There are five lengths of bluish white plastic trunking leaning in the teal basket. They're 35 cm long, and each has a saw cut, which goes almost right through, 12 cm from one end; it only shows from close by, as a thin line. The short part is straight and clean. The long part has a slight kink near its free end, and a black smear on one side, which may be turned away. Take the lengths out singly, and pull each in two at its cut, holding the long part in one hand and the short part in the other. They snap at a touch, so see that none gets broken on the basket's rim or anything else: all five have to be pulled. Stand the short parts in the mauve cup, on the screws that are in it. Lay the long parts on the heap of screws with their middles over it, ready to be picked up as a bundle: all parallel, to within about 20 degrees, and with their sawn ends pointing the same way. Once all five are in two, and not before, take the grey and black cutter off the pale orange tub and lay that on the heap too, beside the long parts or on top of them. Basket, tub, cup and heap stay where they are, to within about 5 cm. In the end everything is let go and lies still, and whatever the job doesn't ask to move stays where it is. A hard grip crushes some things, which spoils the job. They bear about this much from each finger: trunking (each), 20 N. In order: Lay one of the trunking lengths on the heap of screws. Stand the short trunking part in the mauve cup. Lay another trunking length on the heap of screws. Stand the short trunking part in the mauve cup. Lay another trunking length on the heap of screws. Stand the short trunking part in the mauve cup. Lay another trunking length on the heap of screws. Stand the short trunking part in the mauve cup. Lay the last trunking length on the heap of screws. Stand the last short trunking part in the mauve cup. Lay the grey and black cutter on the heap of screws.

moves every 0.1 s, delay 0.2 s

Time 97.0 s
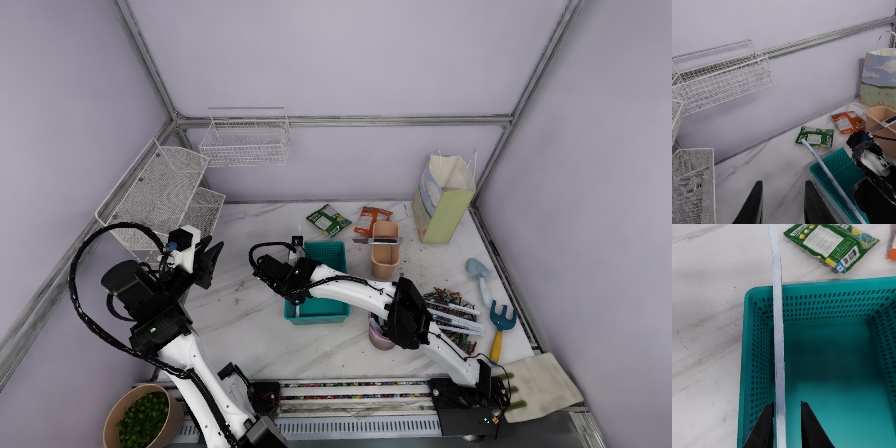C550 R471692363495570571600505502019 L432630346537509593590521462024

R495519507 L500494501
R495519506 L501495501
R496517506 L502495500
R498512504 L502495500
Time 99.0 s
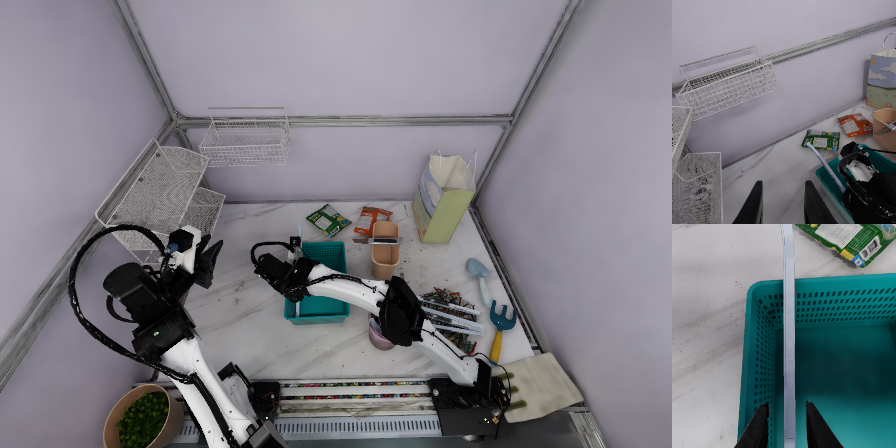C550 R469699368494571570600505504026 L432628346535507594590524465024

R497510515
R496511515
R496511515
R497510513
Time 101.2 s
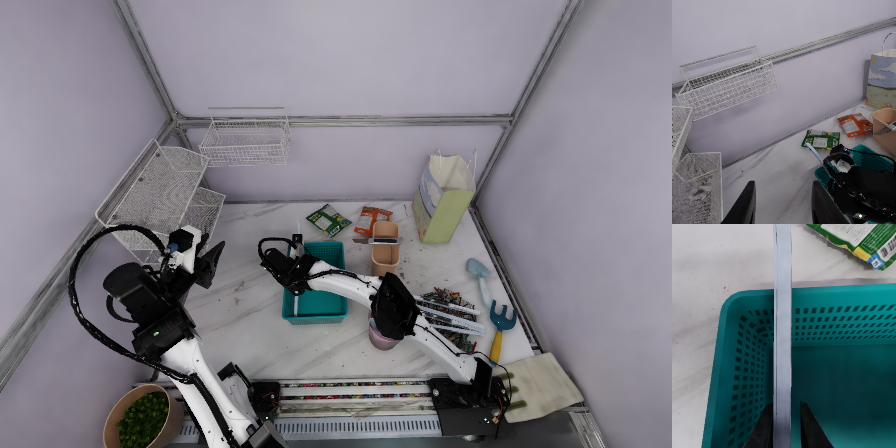C550 R468707377494571570600505504014 L432628346535507594590524465039

R503477501501501502500
R504459502502501504500
R510446502501502507500
R515432502499504511500
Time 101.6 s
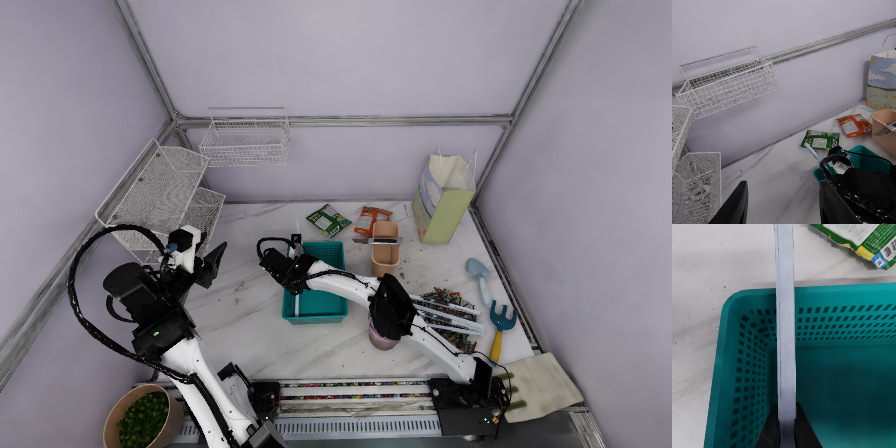C550 R468708377494571570600505504010 L432628346535507594591523465045

R525411505497509520500
R533397507495513528500
R542399503492518534500 L507500488499503499500
R548411496489521536500 L513498476498506498500
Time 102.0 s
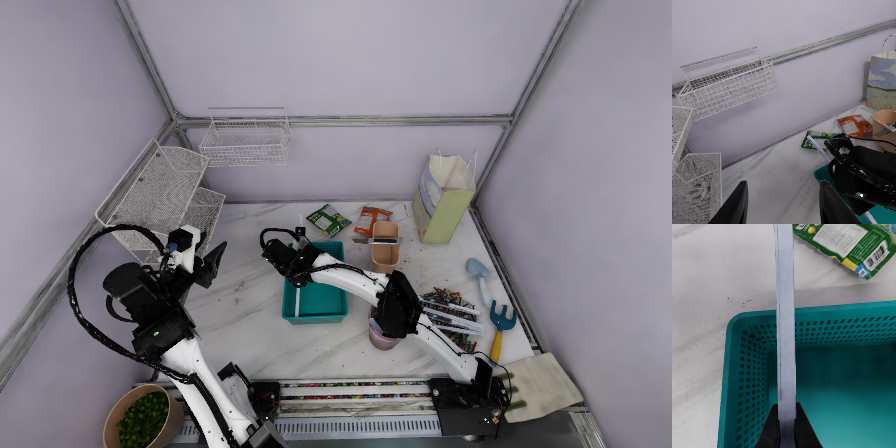C550 R471696378491573567599513500010 L432628346535506594591523465045

R552439486485524536500 L528490482503510497500
R553459479483525536500 L541482494508514497500
R559478470479527530500 L554486505510520496500
R562482467477528527500 L550491512509519495500
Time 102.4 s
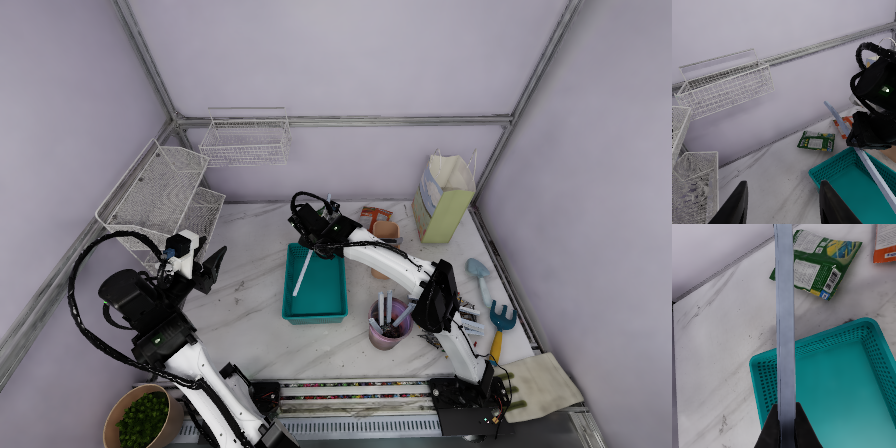C550 R486673379481575563587542476010 L436626342539505592589523461045

R564486464473529518500 L552493505510521494500
R569494460468529510500 L556492497511525493500
R567495458466527504500 L557496482510528492500
R566494454464526501500 L556499470509530492500
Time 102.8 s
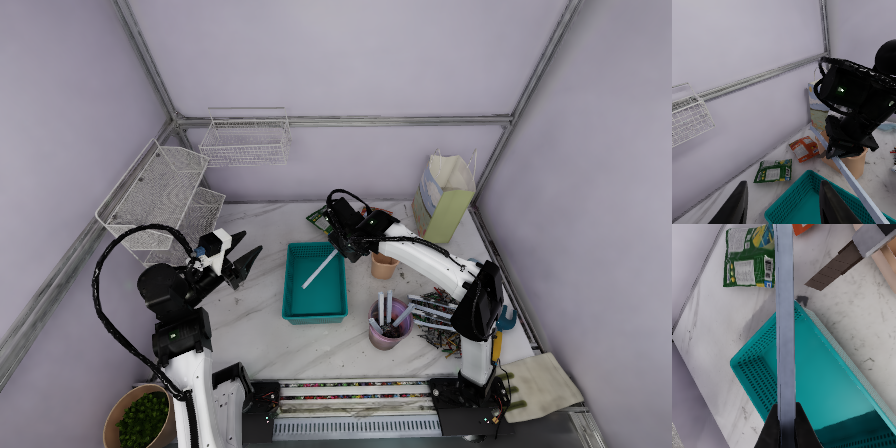C550 R506671371481585549566548442010 L458625342566495575574523436045

R555484460470522501500 L553502474511525492500
R546477468477518502500 L552503482513520493500
R531477480486512503500 L549507503514512493500
R522479490493508502500 L545512524513505493500
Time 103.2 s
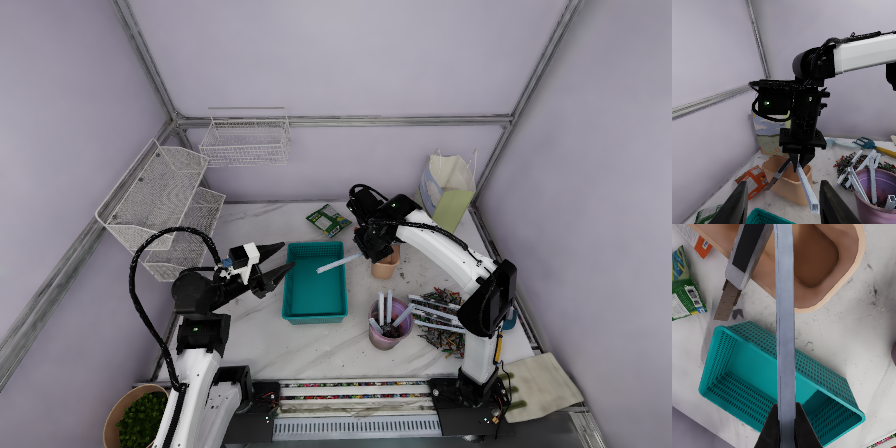C550 R524672364489596524547527416010 L478628334587485547549523416045

R513483492497505502500 L536520533507499496500
R508488492498503501500 L529522530503495499500
R506493491 L520514519503494499500
R506493492 L517506512505496499500
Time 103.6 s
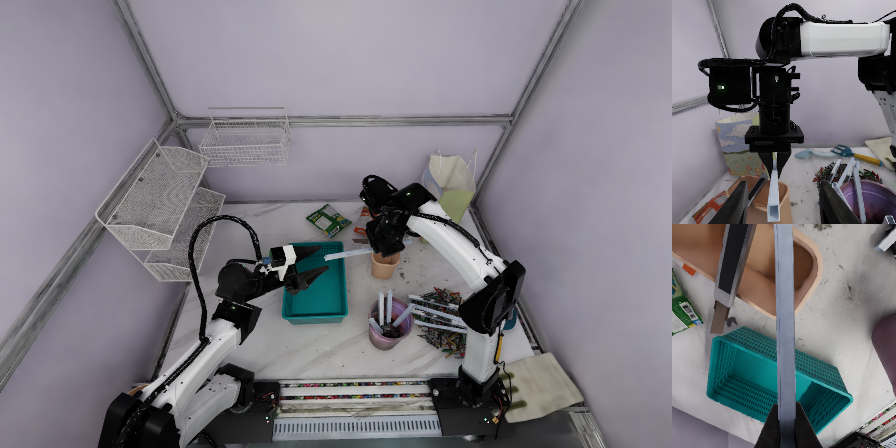C550 R529667363488597519539522411010 L495638339593482533537521409045

R506492493 L513508511503497500500
R506492494 L510510510501498501500
R505493495 L505504506
R504494496 L502500503503498500500
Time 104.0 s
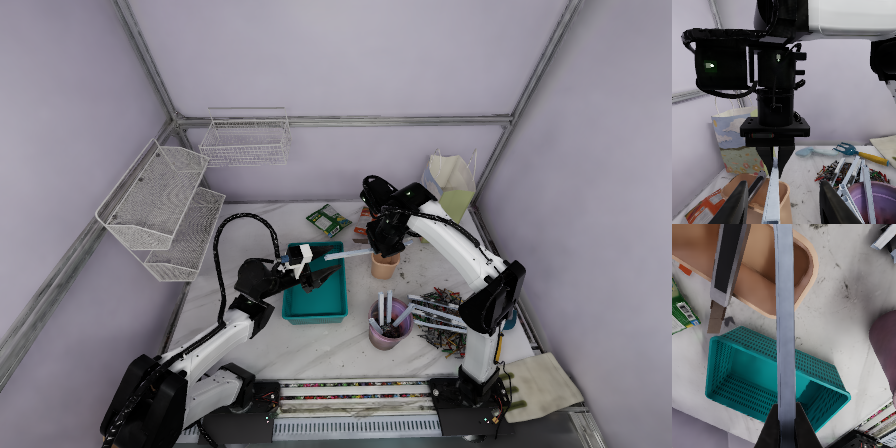C550 R529667362488598517538521410010 L502643343593483534537520409045

R503495497 L500497502503498500500
R502495498 L499498502503498500500
R501495499 L499498503
R501495500 L499498502
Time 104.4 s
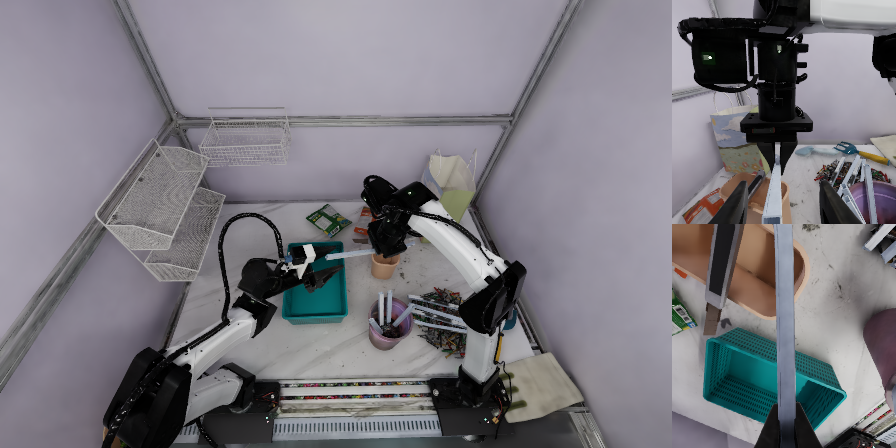C550 R530667361489598516538519409010 L503644343593483534537520409045

R500496500 L499499502
R500497500
hold
hold
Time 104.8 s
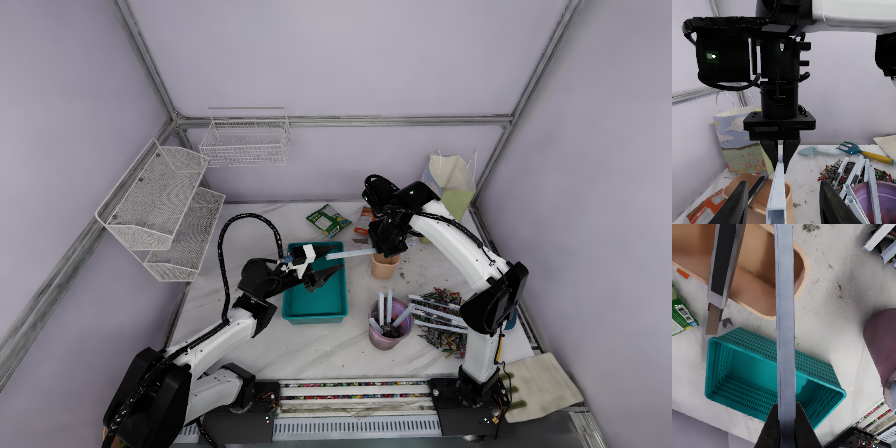C550 R530666361488598517537520409010 L503643344592483535538522410045

hold
hold
L500500500499500500463
L500500501499500500463
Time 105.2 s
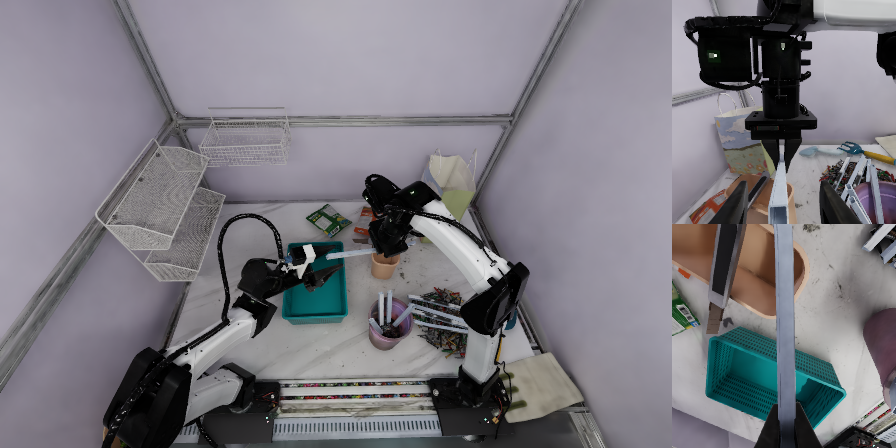C550 R530666361488598517537520409010 L503643344592483535538523411045

L500500500499500500482
L501501500
hold
hold
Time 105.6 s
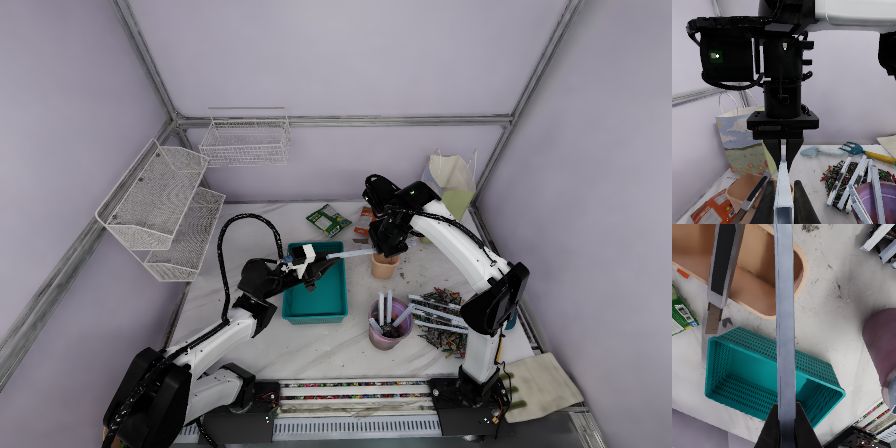C550 R531666361488598517537520409010 L503643344592482536539523411009

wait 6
R501501501 L498499498
R503502503 L495498496
R507505506501499500500 L489495492498502501500
R511508508 L484492488498502501500
R519507513503491499500 L487493487497501503500
R522505515505482497500 L493495488496499505500
R525503517509468496500 L512513495490494516500
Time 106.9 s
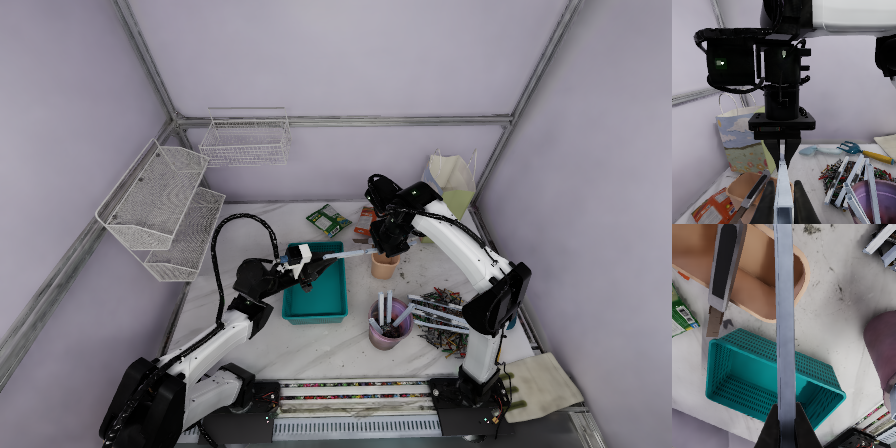C550 R533667362488598517538521410010 L500641342592483535538523410009

R528503519512457495500 L527527502486488525500
R532505516514453495500 L542532502484484532500
R533506512515452495500 L546537505483481537500
R532511502515452495500 L544539500482480541500
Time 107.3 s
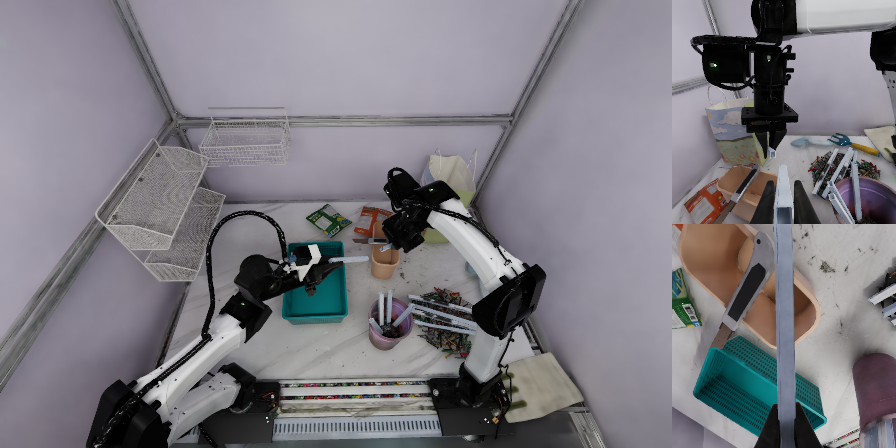C550 R543667368485597521559526424010 L507640338593496536536521409009

R532514495515452495500 L539538494482480544500
R532518487515452495500 L527533482483481543500
R532519482515452496500 L518528474483483542500
R532520478515452496500 L507525470484484539500
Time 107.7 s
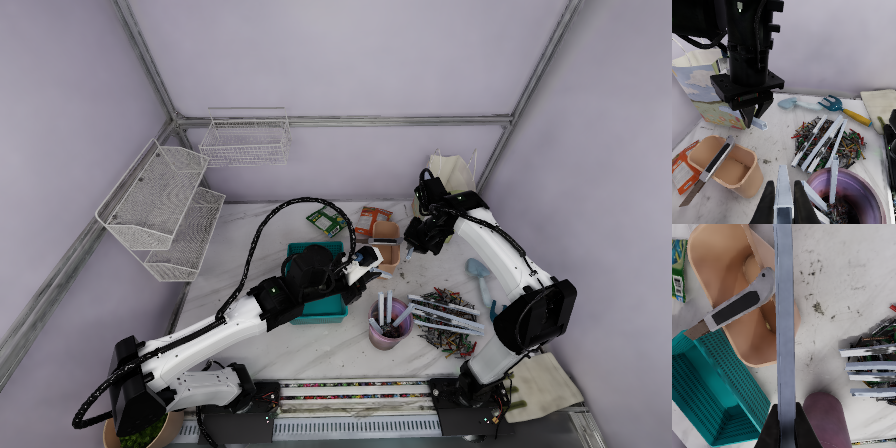C550 R557671366480595525585529457010 L529644332585535540535518408009

R532521476515452496500 L502522469484486536500
R532522475515451496500 L498520475487489530500
R531523474514451496500 L497516482489492524500
R530524473514450497500 L498511493493494516500
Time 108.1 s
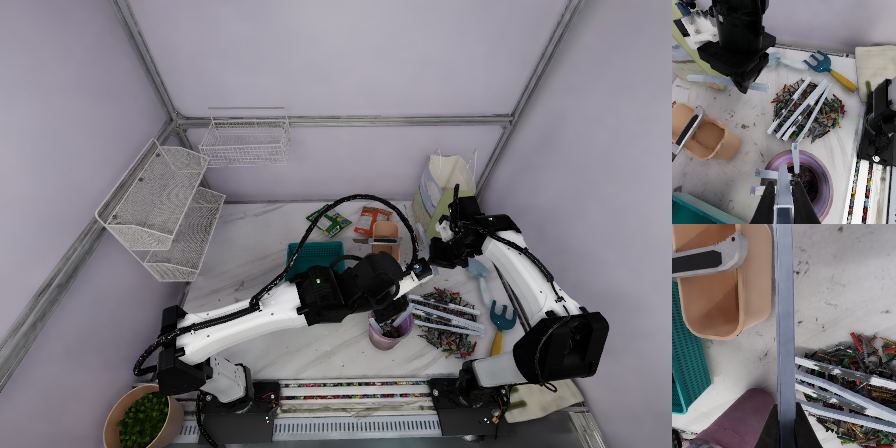C550 R571677357474593526596528497010 L541646320566566537536516408009

R529524472514450497500 L503504499496496509500
R528525472513450497500 L499503502498497505500
R526525471513451497500 L497502502499498503500
R523529474513452497500 L495503502
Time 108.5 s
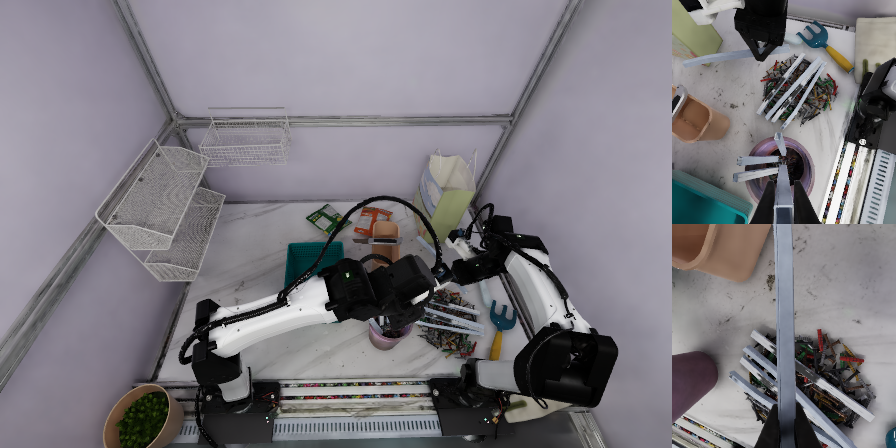C550 R585684349469592525591521537010 L544648317555577534536514408009

R521533477513452497500 L496501502
R514540486512456497500 L497500502
R509545494511460498500 L498500502
R502547499509466499500 L498499502
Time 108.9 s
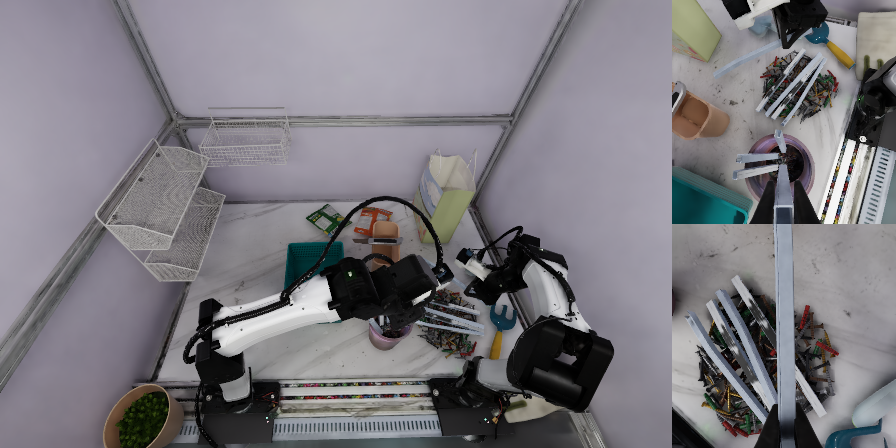C550 R597692342466591523570508571010 L543648316553578533536515408009

R499545502509472500500 L499499502
R495539502507477501500 L499499502
R494534500505481502500 L499500502
R492527496501486504500
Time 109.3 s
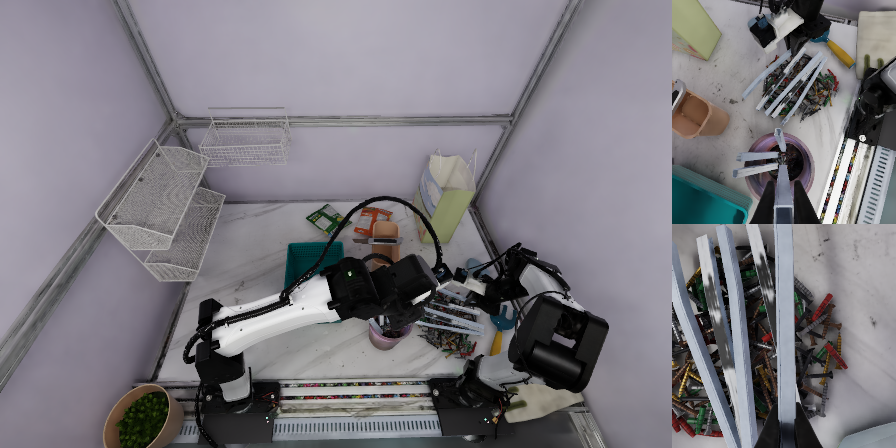C550 R600705340463591518544500590010 L543648316553578533537514408009

R489522492498491506500
R489516491496495506500
R489511491496497506500
R489508492497498506500
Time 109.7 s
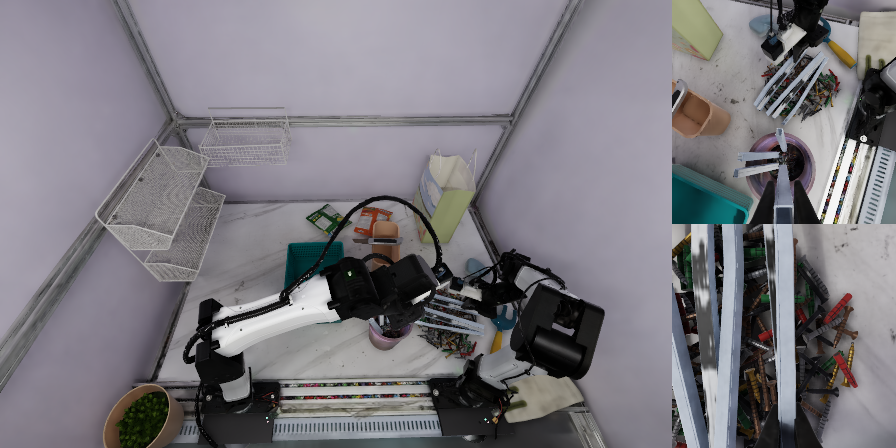C550 R600712341462591516532497595010 L543648317552578534537515408009

R489508491496498506500
R489508491496499506500
R488507491496499506500
R490506492496499506500
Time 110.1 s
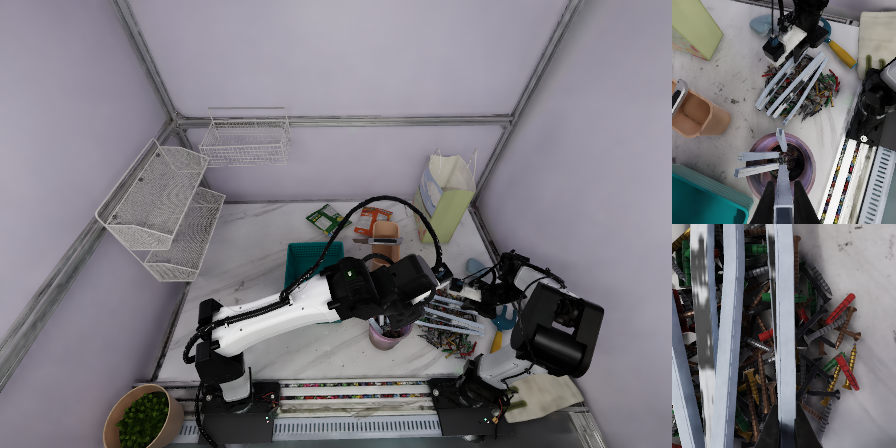C550 R600713341462591516531497595010 L543648317552578534537515408009

R493502495498499505500
R495500497499500503500
R496499498
R498499498
